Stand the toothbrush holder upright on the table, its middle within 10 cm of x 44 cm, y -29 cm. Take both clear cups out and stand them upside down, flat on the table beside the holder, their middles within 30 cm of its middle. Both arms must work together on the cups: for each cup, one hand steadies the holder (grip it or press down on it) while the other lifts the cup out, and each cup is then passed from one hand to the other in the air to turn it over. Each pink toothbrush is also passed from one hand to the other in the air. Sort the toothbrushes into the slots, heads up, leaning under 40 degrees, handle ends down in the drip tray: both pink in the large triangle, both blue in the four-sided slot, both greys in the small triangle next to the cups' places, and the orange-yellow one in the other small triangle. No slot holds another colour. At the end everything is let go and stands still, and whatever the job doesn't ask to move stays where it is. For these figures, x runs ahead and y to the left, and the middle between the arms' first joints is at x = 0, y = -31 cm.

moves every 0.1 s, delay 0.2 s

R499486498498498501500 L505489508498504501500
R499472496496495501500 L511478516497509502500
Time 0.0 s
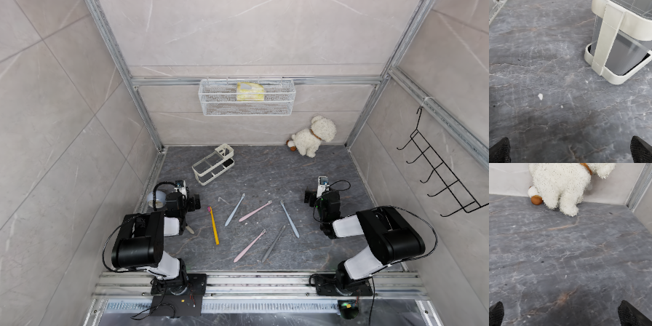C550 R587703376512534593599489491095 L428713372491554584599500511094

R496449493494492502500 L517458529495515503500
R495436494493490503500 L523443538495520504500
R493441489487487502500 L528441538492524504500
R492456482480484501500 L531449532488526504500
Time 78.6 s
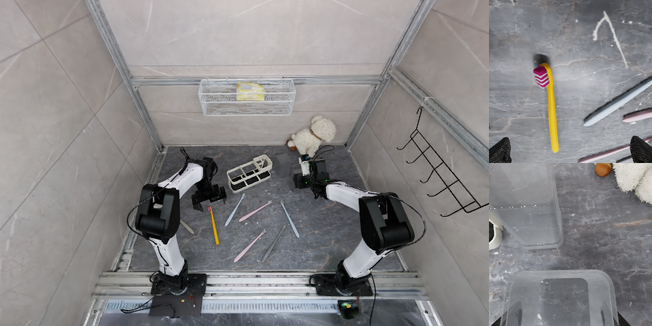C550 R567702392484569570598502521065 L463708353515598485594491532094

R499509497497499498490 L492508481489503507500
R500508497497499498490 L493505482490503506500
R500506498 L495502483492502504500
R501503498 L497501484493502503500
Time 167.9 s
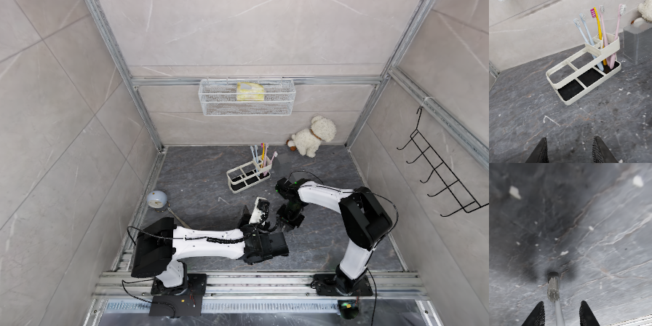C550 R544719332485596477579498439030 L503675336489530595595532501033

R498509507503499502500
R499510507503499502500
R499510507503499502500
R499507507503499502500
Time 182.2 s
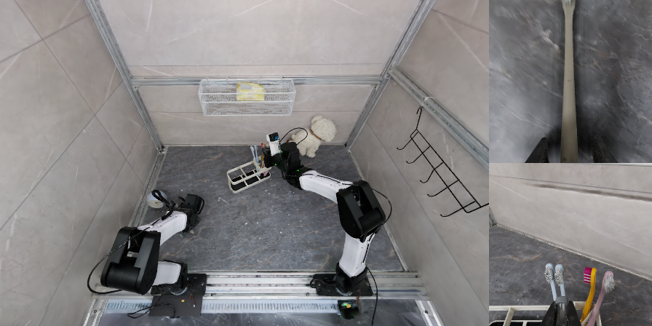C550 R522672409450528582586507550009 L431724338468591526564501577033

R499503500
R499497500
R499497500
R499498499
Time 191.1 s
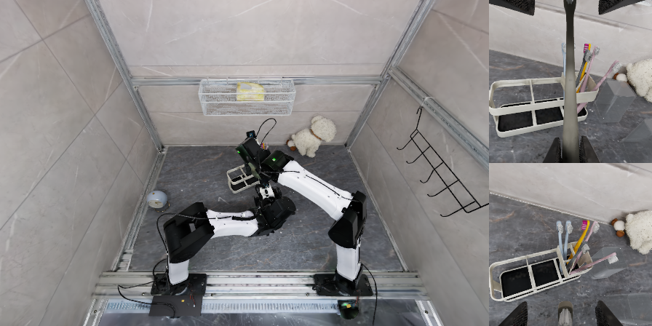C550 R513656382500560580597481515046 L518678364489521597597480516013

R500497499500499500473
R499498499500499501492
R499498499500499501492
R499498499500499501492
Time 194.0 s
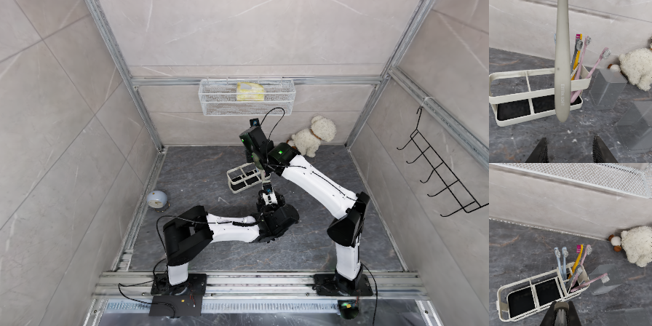C550 R513642388497552586599487511009 L521679357493523597598483511033

R510492523506509492492 L461487496497501502500
R509494520507510493492 L460487502496503501500
R509499518507510493492 L459490507494505503500
R507502517507510494492 L455492509493507504500
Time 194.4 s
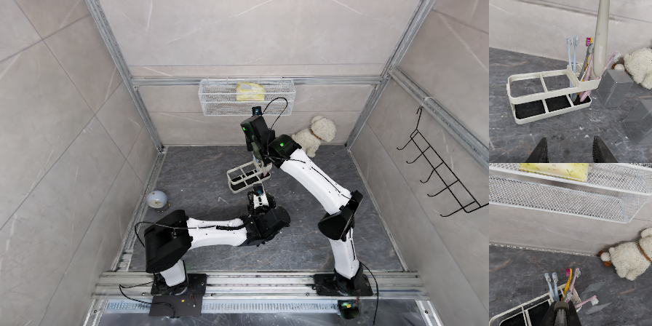C550 R515632394503543590599486503009 L512675354495525597598483510033

R503504516506509495492 L468491507495506503500
R501505516508509496492 L470492506494508504500
R500506515510510497492 L469495506493509505500
R500505514511511497492 L459497507492510507500
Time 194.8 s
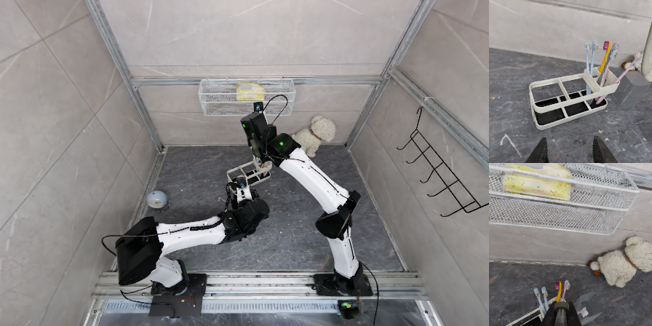C550 R518628396511535593599484495009 L499672357498530595599485507033

R500503510509509498492 L468495504494508505500
R503494509512509500492 L471496503494510505500
R502495509512509500492 L470499504493511506500
R502496508513510499492 L460500506492510506500
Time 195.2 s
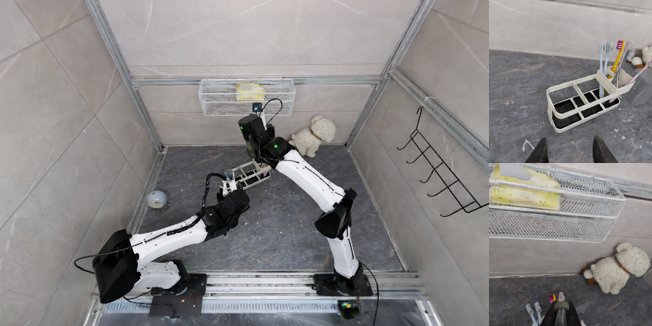C550 R518628400519526595598484485009 L487670359502535594599489502033

R502491505511508500492 L471497503494509504500
R502495505511508501492 L474497501493511505500
R501499506510507501492 L473500501492512506500
R500505507509507500492 L463498504491512506500
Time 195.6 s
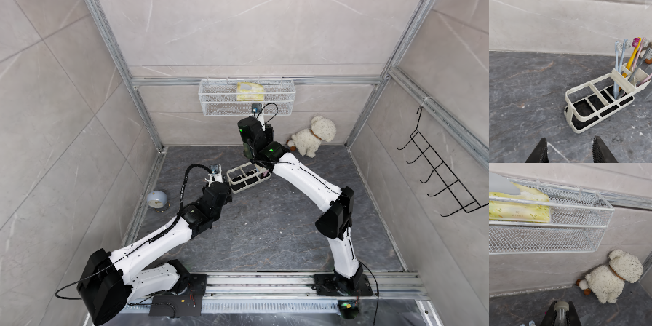C550 R519627402526516595596485476009 L475668362506540591600492497033

R499503505507506500492 L473494501494511503500
R498511507506505500492 L478489501495513503500
R495523510504504500492 L477485502496514502500
R493535513502503498492 L470481505496513502500
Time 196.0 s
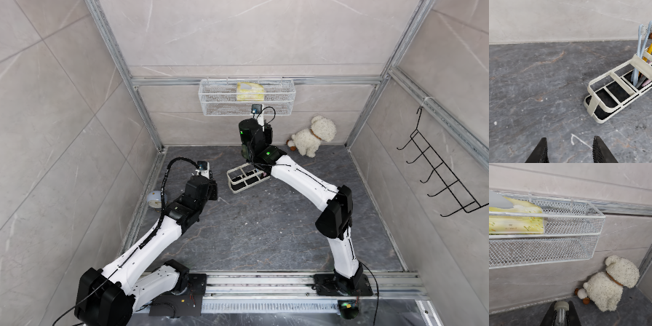C550 R520626404530508595595488471009 L462671364507549587600497494033

R493531512 L479482503498511501500
R490536513 L489484500498512501500
R489542514498501497492 L491489500498512501500
R488547515497501497492 L487489502498510501500
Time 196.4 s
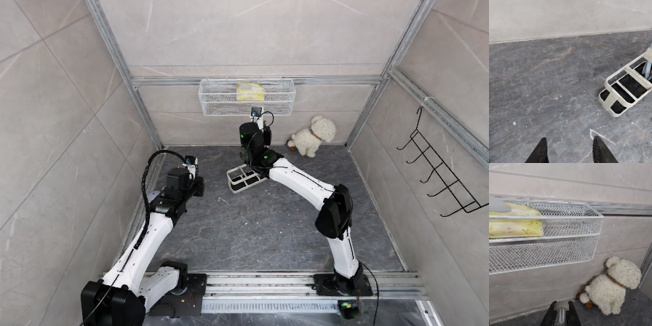C550 R519628405532503595594492468009 L451669366512555583599500487033

R489547515496501496492 L487488503499508501500
R491541513497501496492 L495488502500507501500
R493537511497501497492 L501488501501506500500
R494534510497501497492 L503488500501504499500
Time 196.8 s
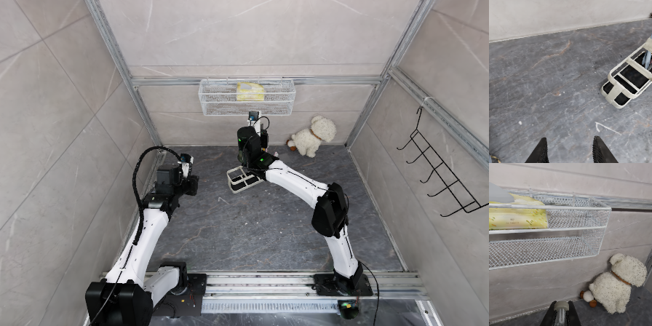C550 R517634407533503594594492468009 L446669367516559579598500480033

R494534511497501497492 L502488501502502499500
R494536511496501496492 L500487502503501499500
R494538511496500496492 L499487502503500499500
R495539511496501496492 L499488502
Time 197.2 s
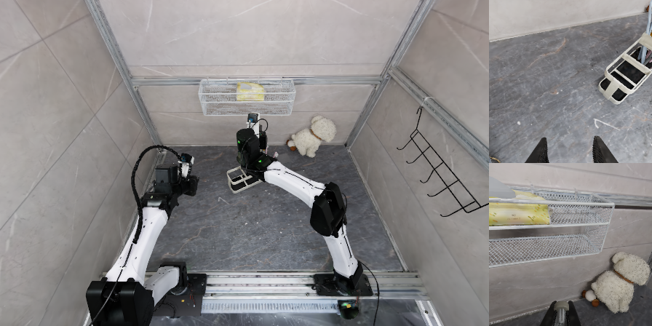C550 R516636408533502595594493468009 L447669367519560578597501476033

R495536511496501496492 L500492501
R496533510496501496492 L500496500
R497530509496500496492
R497527508497500497492
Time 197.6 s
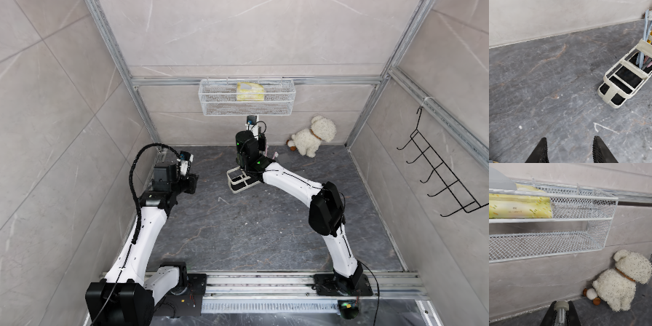C550 R516639408533503594594493468009 L446666367519558579597501476033

R497527508497500497492
R497526508497500497492
R497524507496500496492
R498519505497500497492
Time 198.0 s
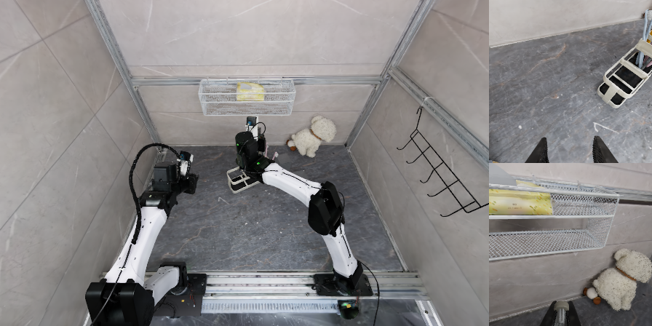C550 R516641409533503594594492467009 L446666367519558579597501476033

R498509502
hold
R500498500
R500498500
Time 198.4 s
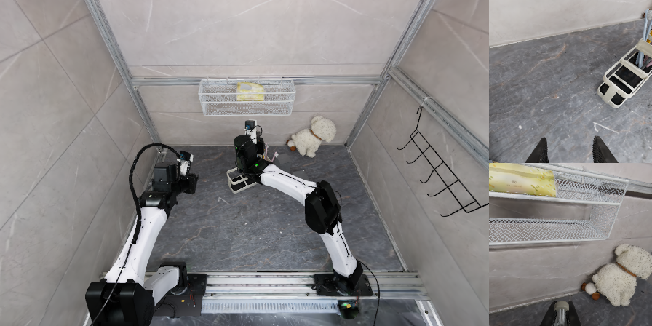C550 R515647410534504594594488467009 L446666367519558579597501476033

R500498500
R500498500
R500498500
R500498500
R500498500
R500498500
R500498500
R500502499
R501505499
R501511498
R502517498
R502520497
R503519497
R503520497502501502492
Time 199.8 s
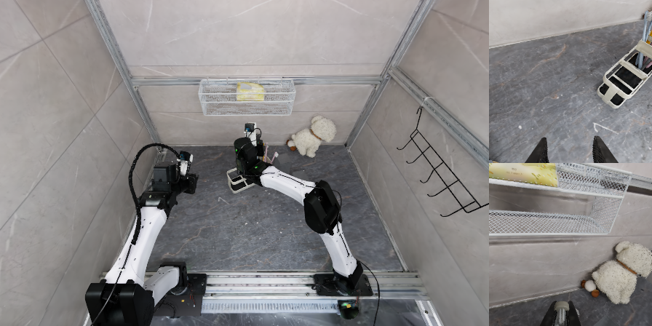C550 R515651410533505594594486467009 L446666367519558579597500476033

R504522497503501503492
R504526497502501502492
R503528498
R502523498
